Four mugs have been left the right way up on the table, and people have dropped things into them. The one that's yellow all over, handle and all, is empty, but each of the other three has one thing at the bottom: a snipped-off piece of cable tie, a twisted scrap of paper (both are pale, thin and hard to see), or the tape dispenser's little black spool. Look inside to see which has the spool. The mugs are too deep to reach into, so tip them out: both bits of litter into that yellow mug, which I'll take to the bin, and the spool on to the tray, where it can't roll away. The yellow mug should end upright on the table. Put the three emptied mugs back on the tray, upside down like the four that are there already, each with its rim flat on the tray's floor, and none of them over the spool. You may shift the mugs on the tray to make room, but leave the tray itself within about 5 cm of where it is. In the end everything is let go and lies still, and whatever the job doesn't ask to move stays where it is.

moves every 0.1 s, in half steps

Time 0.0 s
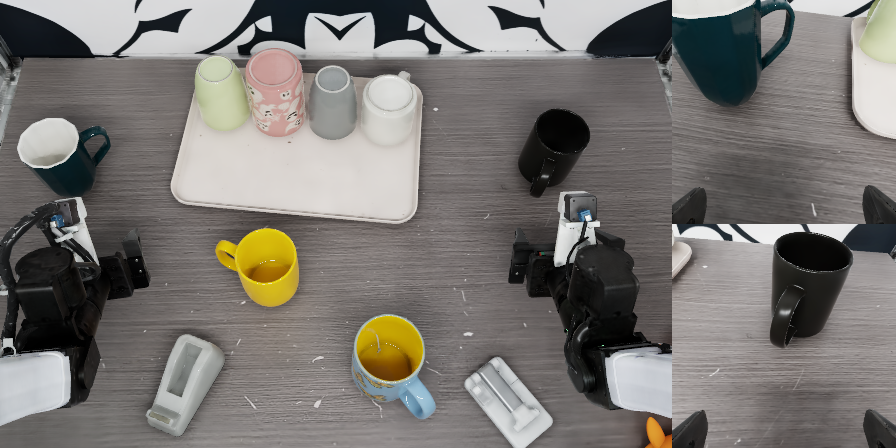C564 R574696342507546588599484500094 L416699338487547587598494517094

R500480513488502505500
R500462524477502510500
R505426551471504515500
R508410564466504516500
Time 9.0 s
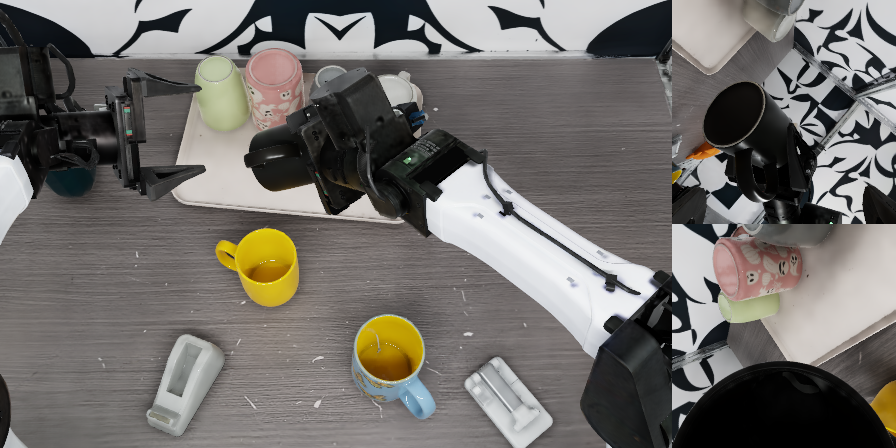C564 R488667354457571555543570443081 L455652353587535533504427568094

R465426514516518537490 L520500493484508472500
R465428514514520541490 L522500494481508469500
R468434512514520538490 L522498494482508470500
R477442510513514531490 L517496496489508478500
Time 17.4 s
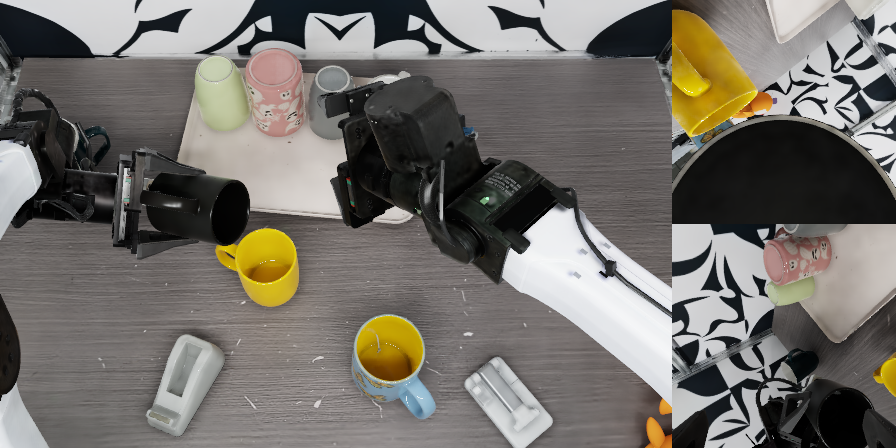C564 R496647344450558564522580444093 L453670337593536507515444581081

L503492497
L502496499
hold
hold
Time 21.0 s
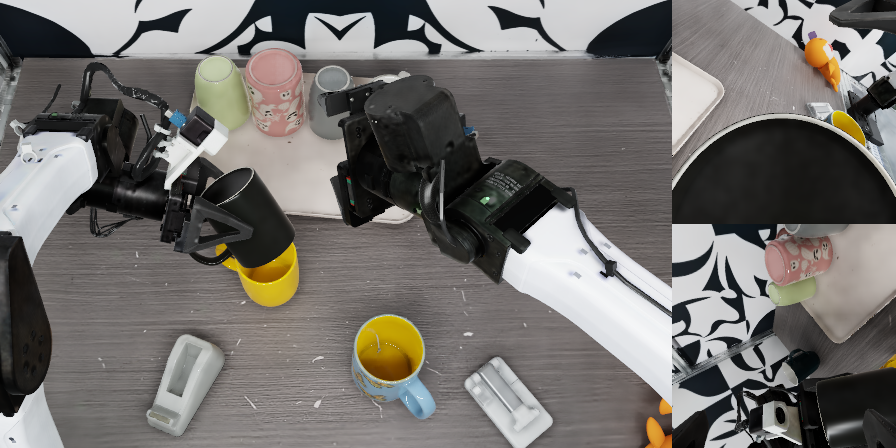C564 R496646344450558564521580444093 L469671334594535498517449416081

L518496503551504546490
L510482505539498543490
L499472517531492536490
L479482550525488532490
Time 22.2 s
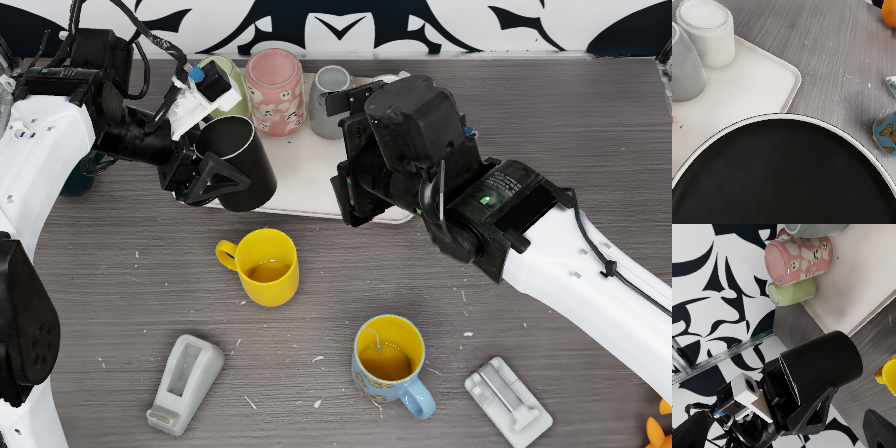C564 R496646344450558564521580444093 L463672353578560515536476410081

L459546593521488524490
L460548598521488524490
L462554594522488526490
L464552587522488526490
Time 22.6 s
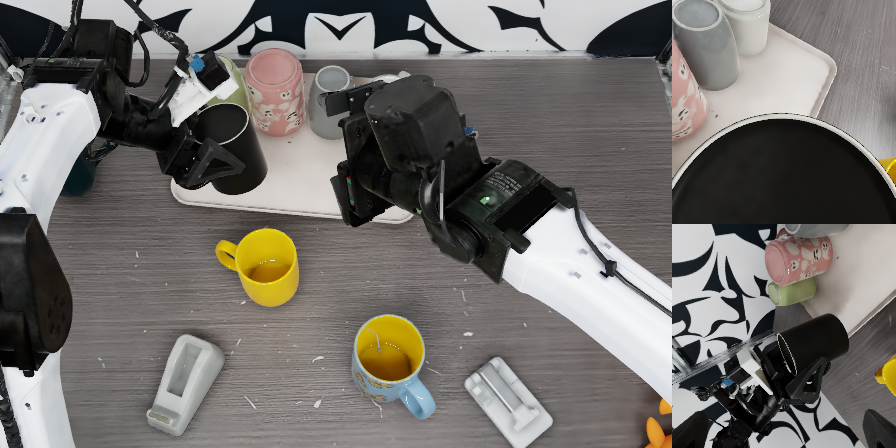C564 R496646344450558564521580444093 L460678362574564519540480411081

L469546577522488526490
L472536572522490523490
L476522563523492520490
L479518558521492519490
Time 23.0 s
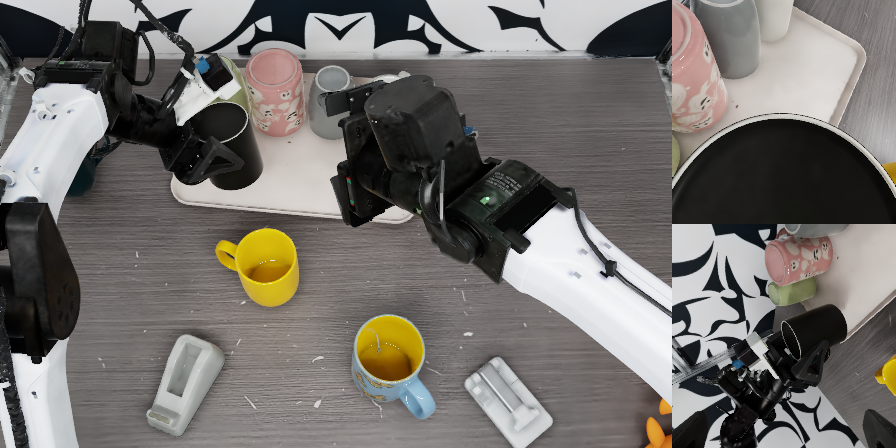C564 R496646344450558564521580444093 L458685368570568523544485411081

L479520552521492519490
L479520550521492519490
L481524548521492519490
L483528544519492518490
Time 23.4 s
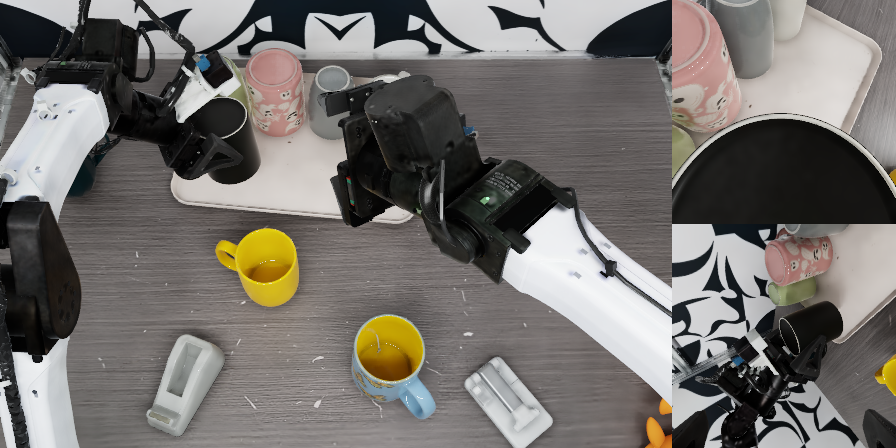C564 R496646344450558564521580444093 L457685371568569527546489412081

L483534541516492518490
L485538537516492518490
L486534536514492517490
L488528532513494515490
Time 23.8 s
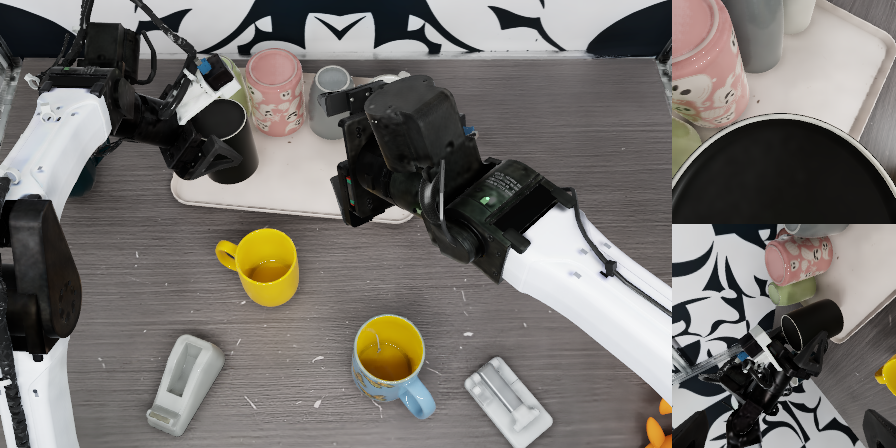C564 R496646344450558564521580444093 L456688372566570529548491413081

L488518532515494514490
L488516532515496514490
L489516530515496514490
L488516529515496514490
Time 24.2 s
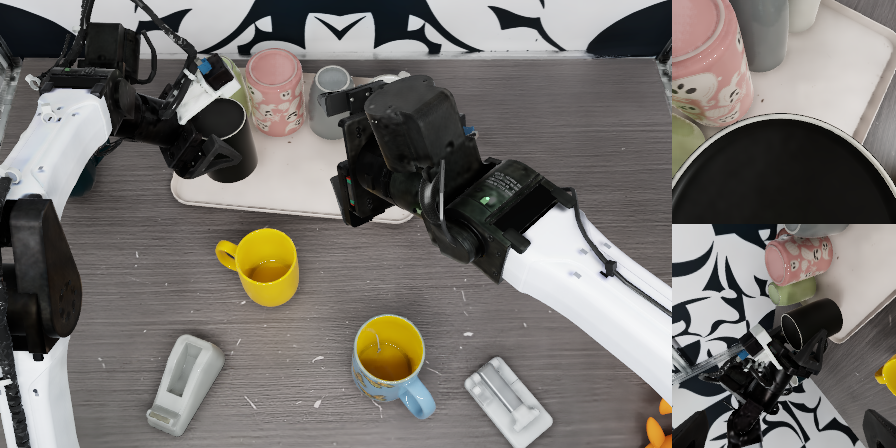C564 R496646344450558564521580444093 L456688373565570530548492413081

L488514526513496512490
L491512521509496511490
L495506515507498508490
L499502508
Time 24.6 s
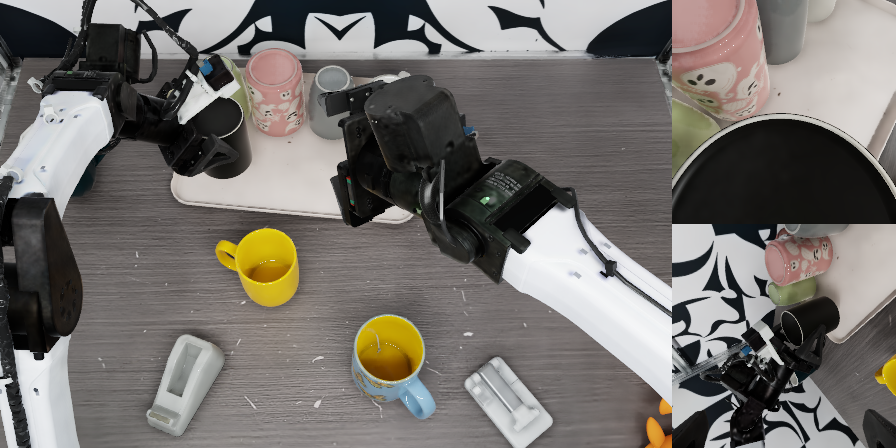C564 R496646344450558564521580444093 L454691376560572534551499414081

L503498503
L504496502
L504496499
L504496499
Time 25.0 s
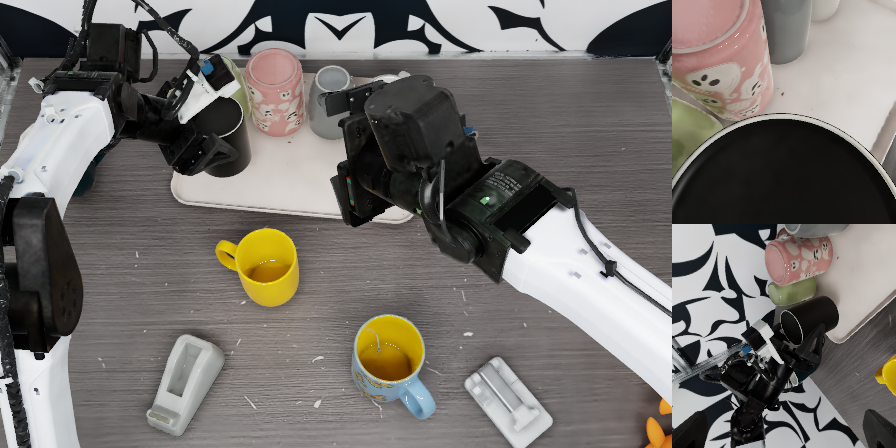C564 R496646344450558564521580444093 L454691376560572535551500414081

L504496499
L502496499
L502496499
L502496499
L500496500
L502496499
R519500516508506503500 L503508500
R535498531519514507500 L507520502
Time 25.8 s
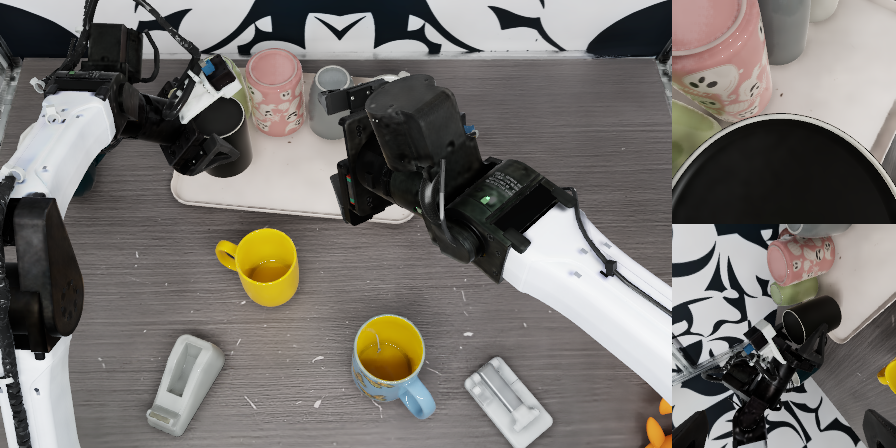C564 R496647345450556566520581445093 L454691376560572535550500414081

R556500547523518509500 L505526503
R570492553526518509500 L504534502
R560470546528514511500 L503534500
R555458542535514512500 L502534499
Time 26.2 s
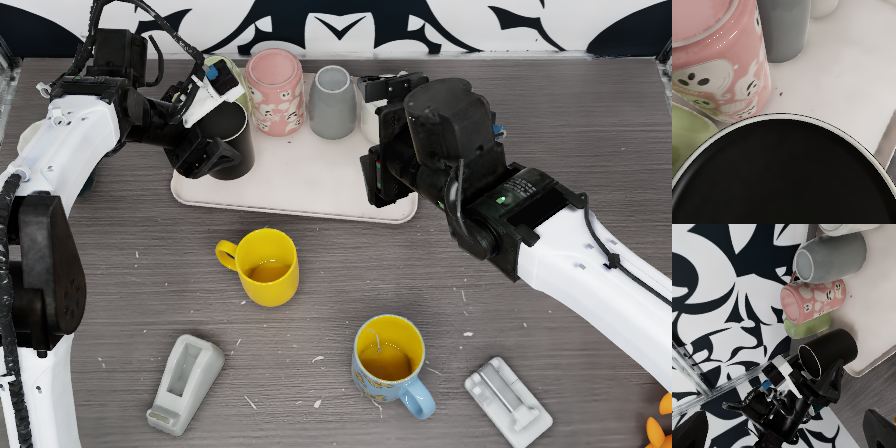C564 R506650354456550575511586450093 L455694376560572535550500413081

R551460538539514511500 L500532500
R532468522531510508500 L500530500
R518470511522506504500 L501528502
R508468501517502504500 L501528502
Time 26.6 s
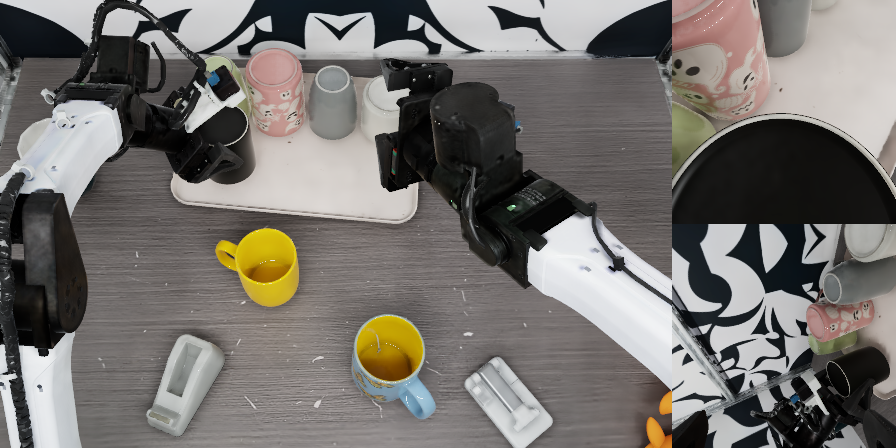C564 R511648359459539582505591459093 L455696376560572535550500413081

R506476495511500501500 L500526500
R506486492507500499500 L502522499
R508490491506500498500 L502518499
R506492492 L502514499499500498514
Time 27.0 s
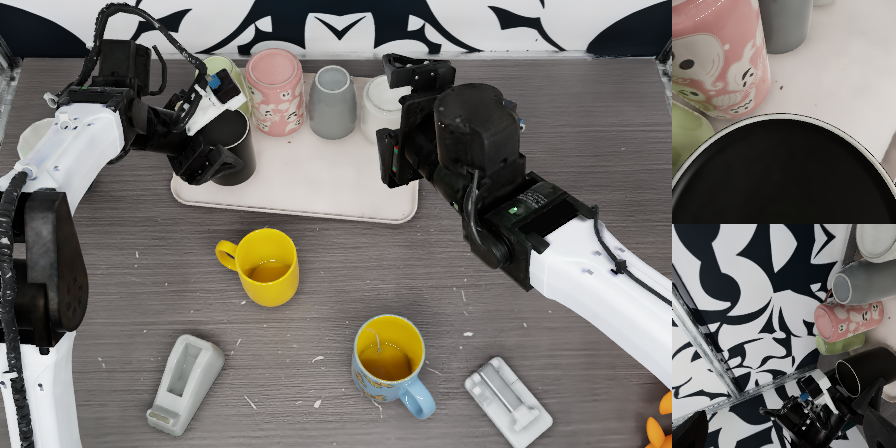C564 R511647359459536584505592462093 L455698377560572535550501413082

R503492495 L502512499499500498513
R500496497 L500514497499500498511
L499518493
R499504498 L498520489493498501500
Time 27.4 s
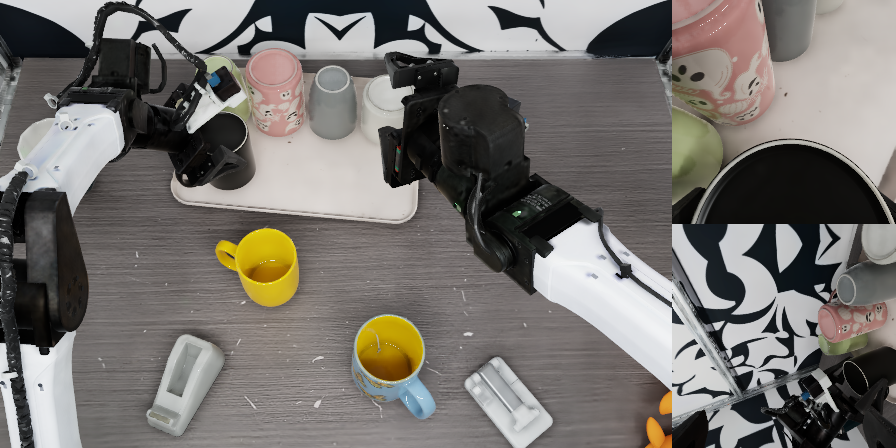C564 R511646359459535584505593464093 L455697378561570537550502413093

R499504498 L498518489493498501500
L490504488493500501500
L483490486
L470474481
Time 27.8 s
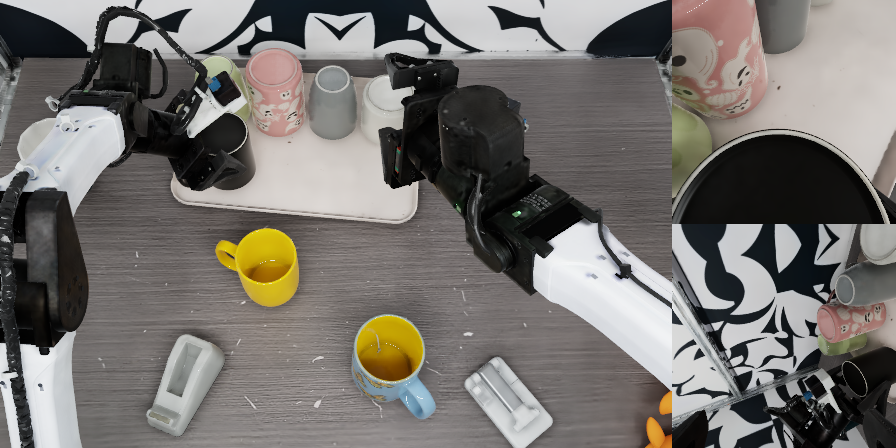C564 R511646359459535584505593464093 L455699376561572534550499413093

L463456479
L447434475
L434410472
L445404476508500501500
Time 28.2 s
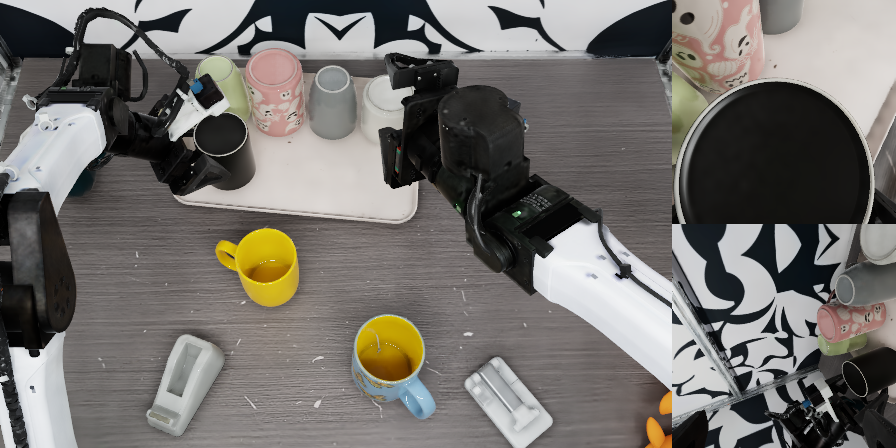C564 R511646359459535584505593464093 L448696372560573532550495414093

L463396463513508502500
L481396448514514504500
L489402435512518505500
L500414421510518505500
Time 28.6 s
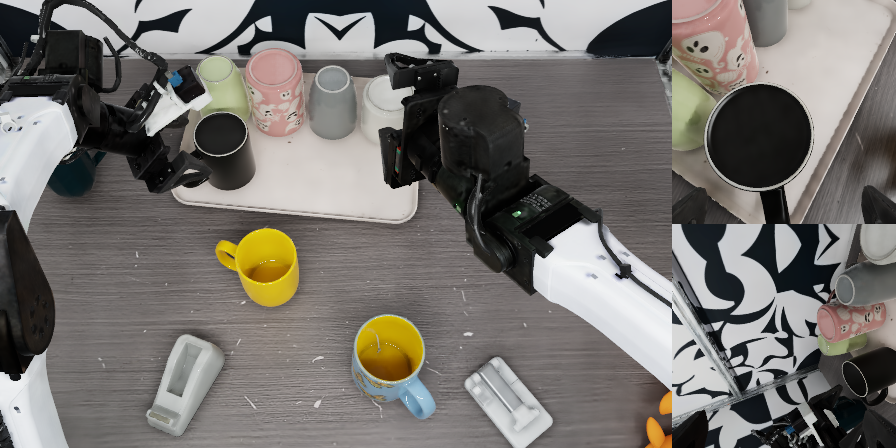C564 R511646359459535584505593464093 L446684366561572532546501411093

L509426416508516503500
L517434409505516503500
L513446436505512503500
L521450439507512502500
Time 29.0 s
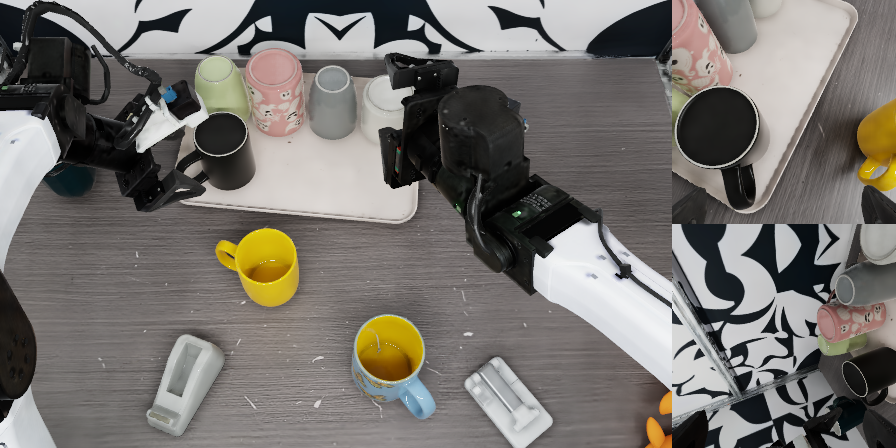C564 R511646359459535584505593464093 L447677356562573530541503409093

L532456430505512503500
L540458415504512502500
L529456438507510502500
L530458443507508502500
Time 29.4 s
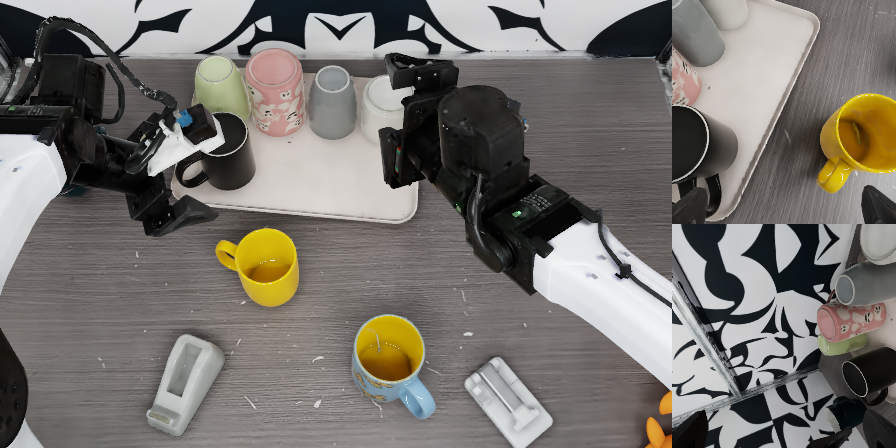C564 R511646359459535584505593464093 L453674345564573527535503407093

L533468440505508503500
L544474422503510503500
L531472444505506503500
L529472451507504505500
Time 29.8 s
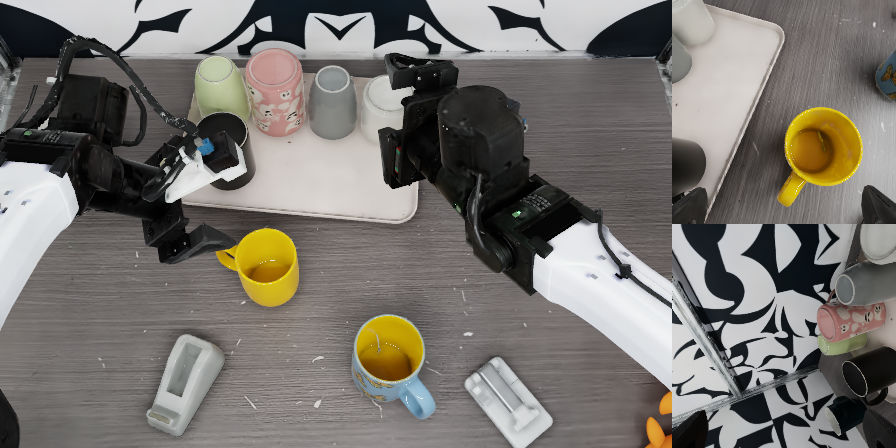C564 R511646359459535584505593464093 L461672335566572522529503404093

L532480448507504505500
L543486434505506506500
L532484451505504506500
L528484460507500505500
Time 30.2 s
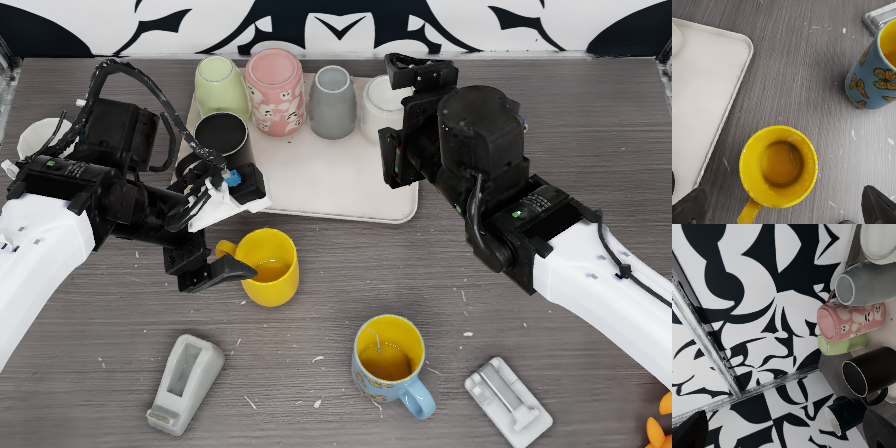C564 R511646359459535584505593464093 L469671325567572518524502403093

L533490458507500505500
L541498443504502505500
L531490460505502503500
L529490467508500503500
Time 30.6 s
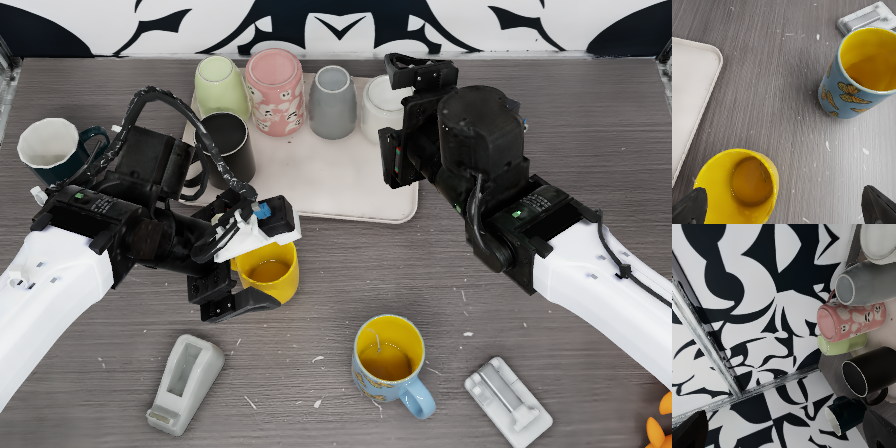C564 R511646359459535584505593464093 L476672317567573514519501402093

L537496466507500505500
L548502451507502505500
L537496466507502502500
L532498473507500502500
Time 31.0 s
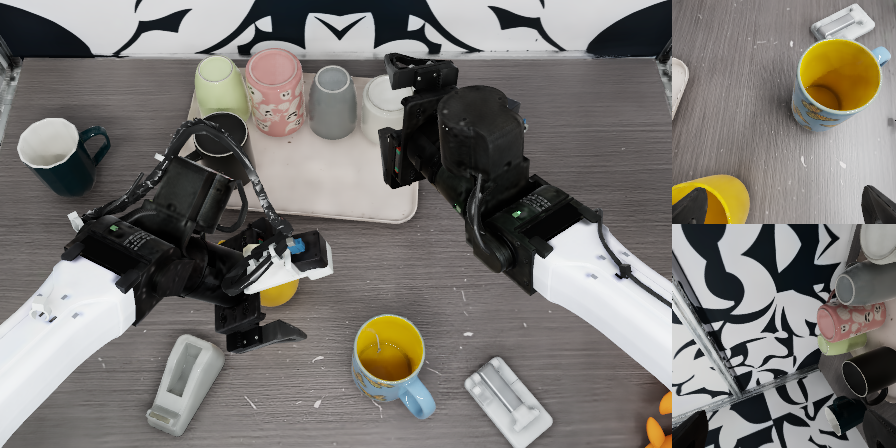C564 R511646359459535584505593464093 L484674308567574509514500401093

L537500476507500502500
L543506468507502502500
L539500472508502501500
L528498486507502499500
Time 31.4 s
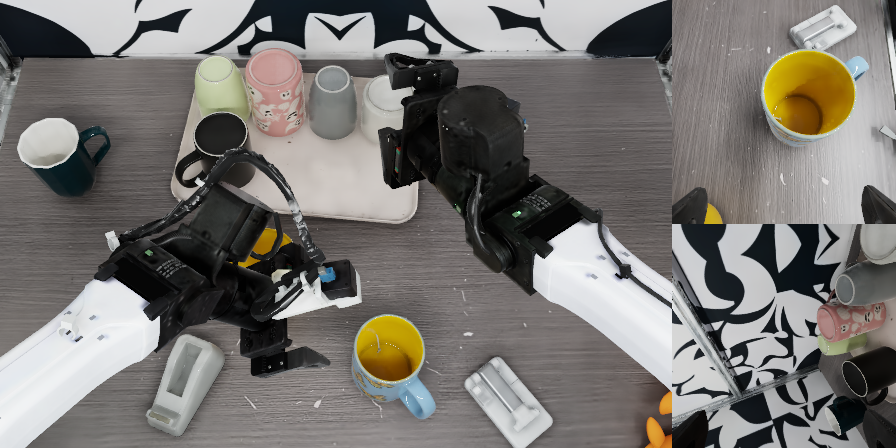C564 R511646359459535584505593464093 L492677301567574505509498400093

L523494496509502498500
L523498496509504498500
L522504494506504500500
L516508497504504502500
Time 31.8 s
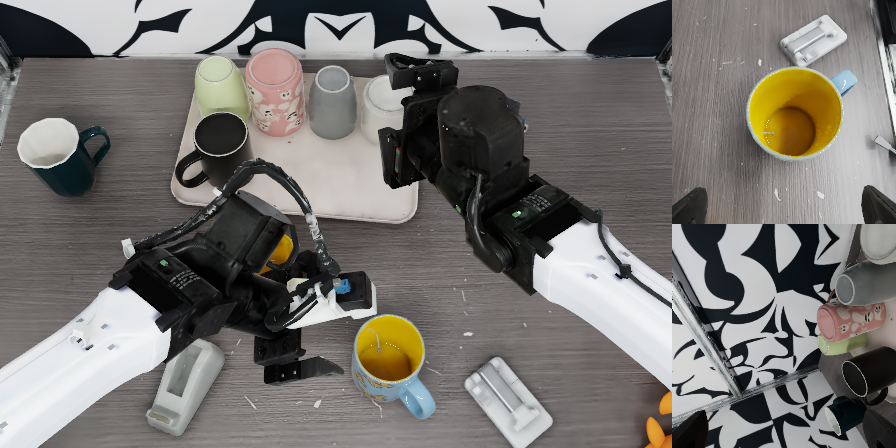C564 R511646359459535584505593464093 L496677299568573503505499400093

L513510500503502500500
L511508501503502500500
L511506498503502500500
L513506497503504500500
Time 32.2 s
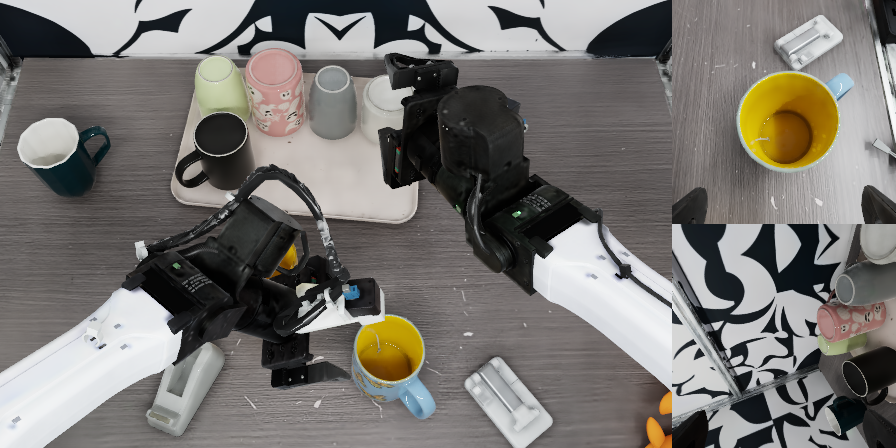C564 R511646359459535584505593464093 L498679298568573502503499400093

L510504496
L506502500
hold
L501500504
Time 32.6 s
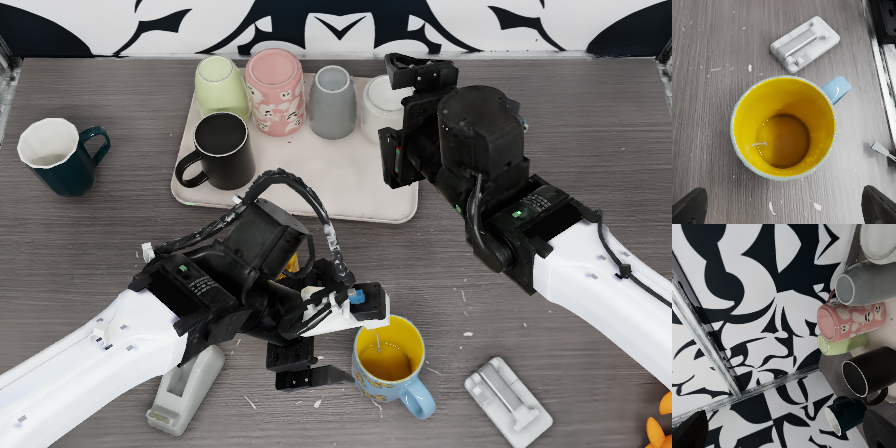C564 R511646359459535584505593464093 L499679297569573501502499400093

hold
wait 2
L497502503
L497502503
hold
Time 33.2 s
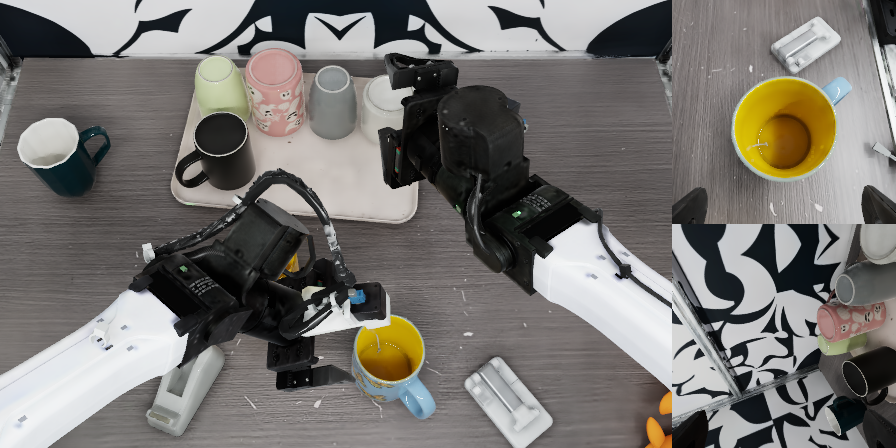C564 R511646359459535584505593463093 L499679298569573501502500400093

hold
hold
hold
hold
L518516500
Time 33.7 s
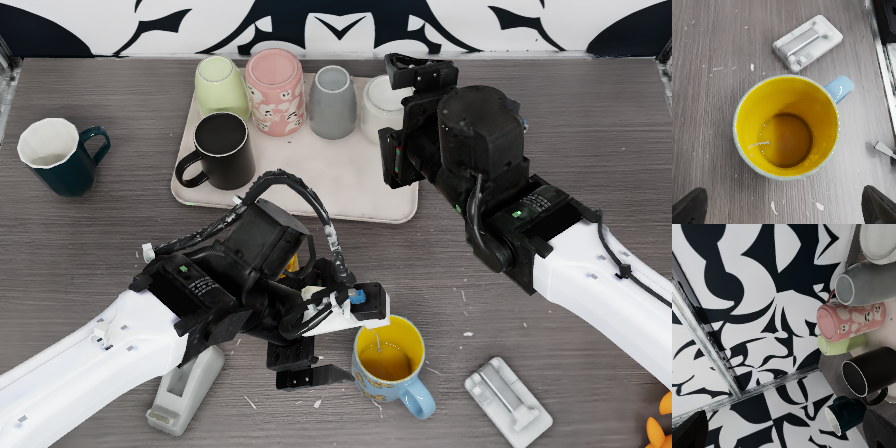C564 R511646359459535584505593463093 L499679298568573502502500400093

L537534497
L553550497
L555554500
L549542508
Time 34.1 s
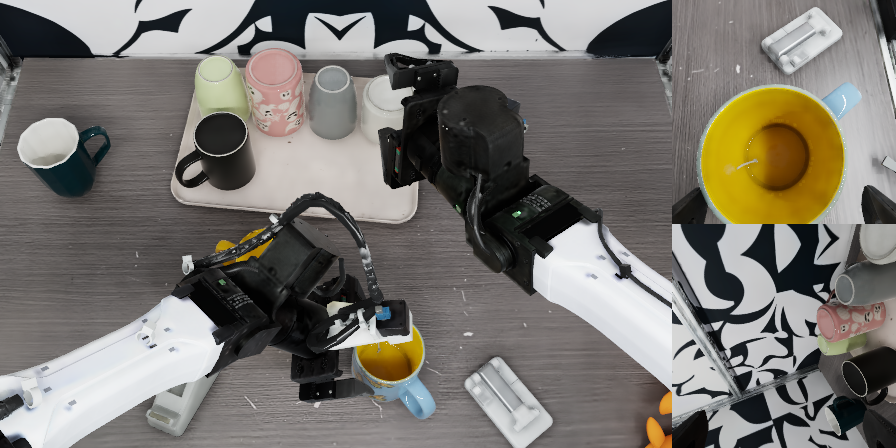C564 R511646359459535584505593463093 L506688296567574499500499400093

L545530512505496496500
L536522511503498495500
L532522509
L525518507
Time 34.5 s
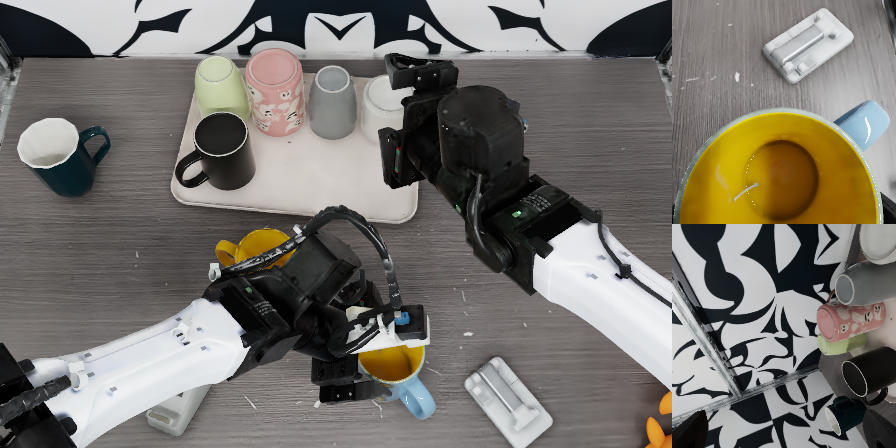C564 R511646359459535584505593463093 L511693297568574500501500400093

L524516506
L520510504
L517510504
L511506504
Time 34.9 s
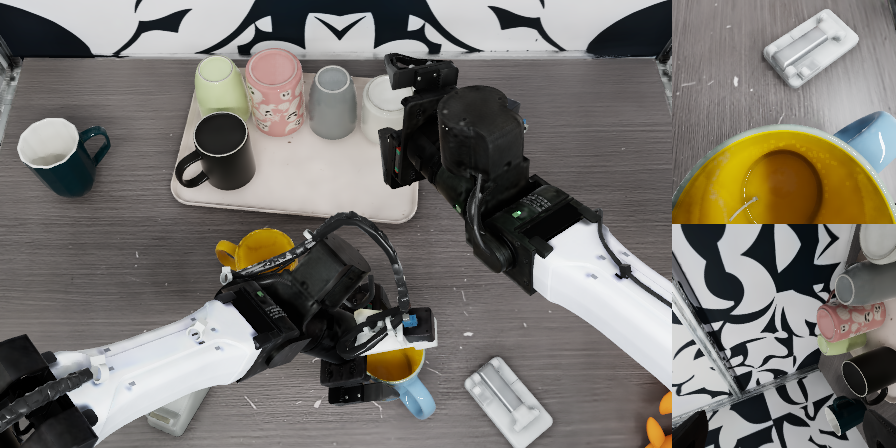C564 R511646359459535584505593463093 L513695297568573501501500400093

L508504503
L505502503500498500475
L504502502500498500475
L504502502500498500484
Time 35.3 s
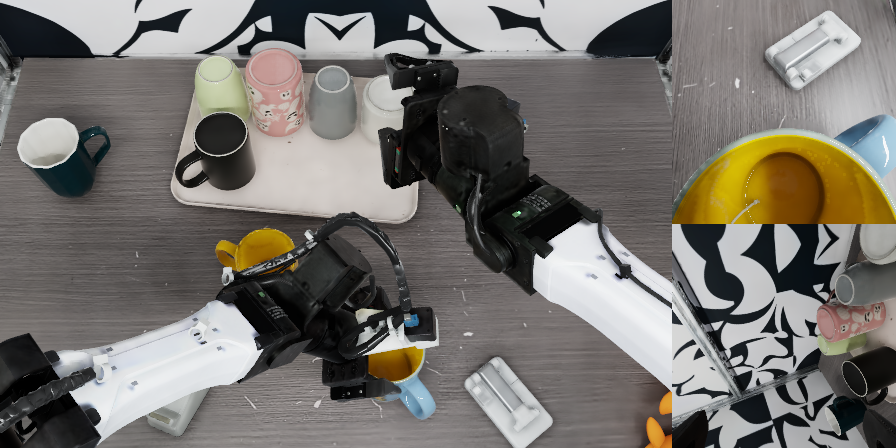C564 R511646359459535584505593463093 L514695297568573501501500400085

L504502502500498500484
L504502502500500500484
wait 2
L501482502
L501462502
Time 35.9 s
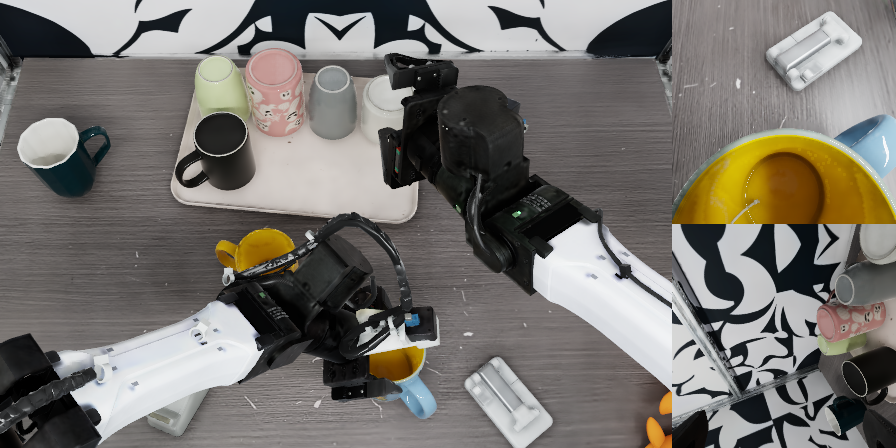C564 R511646359459535584505593463093 L514695297568573502502500400085

L500444503493494495490
L500426506488486489490
L498414510482478479490
L495402515478472469490
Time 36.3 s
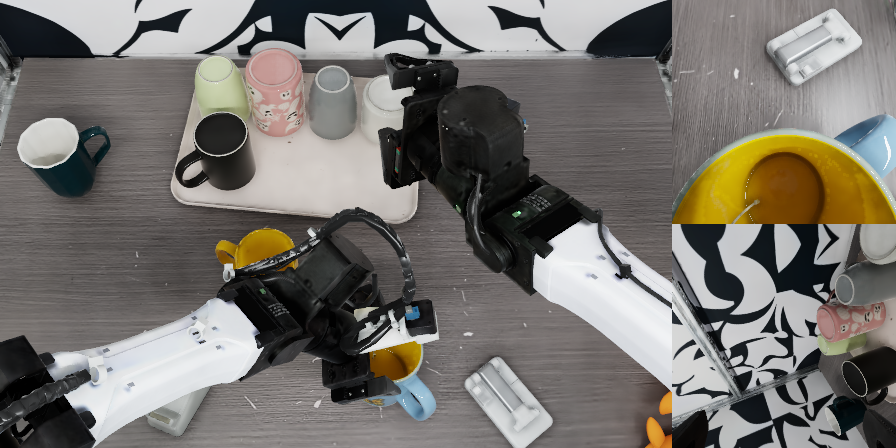C564 R511646359459535584505593463093 L512693297566575501510492401085

L490390522476468460490
L488384526476466454490
L488382529477466451490
L489382530477468449490
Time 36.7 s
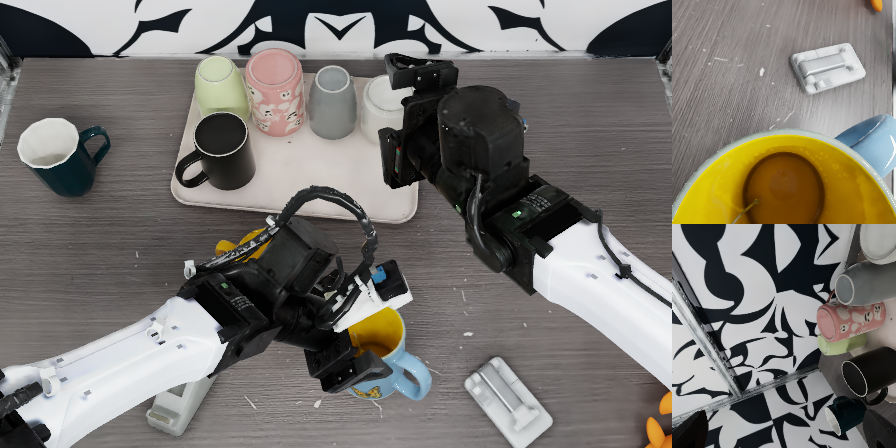C564 R511646359459535584505593463093 L507688300572569505530476408085

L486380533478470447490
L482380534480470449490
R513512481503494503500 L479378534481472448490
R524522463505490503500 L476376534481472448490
